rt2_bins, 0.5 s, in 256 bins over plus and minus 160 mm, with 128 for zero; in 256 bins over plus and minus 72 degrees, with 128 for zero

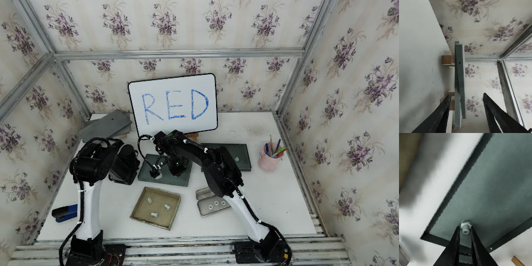R 327 24 28, 1 1 -100, 90 43 1, 15. L 464 350 81, 67 74 -1, 2 0 100, 50. Camera -146 -66 863, 65 -2 -76, -2 -100 0

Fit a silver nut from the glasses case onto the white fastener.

0 136 137 128 127 128 129 223 128 128 128 128 128 128 115
